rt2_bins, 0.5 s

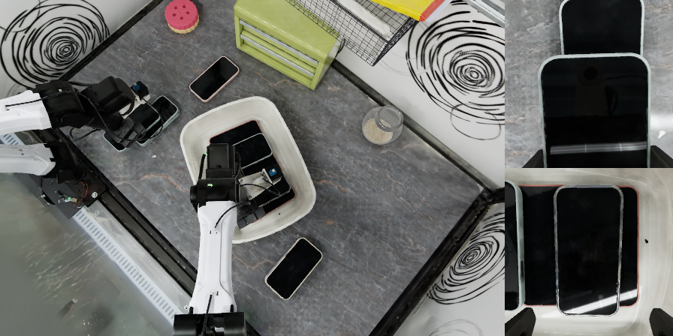R 275 -100 88, 31 -12 -94, -33 -94 1, 93. L 201 263 70, 26 3 -96, 2 -100 -3, 74. Camera 187 -200 902, 18 17 -97, 68 -73 0

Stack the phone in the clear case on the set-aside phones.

0 128 128 128 128 128 128 1 128 128 129 128 128 128 87
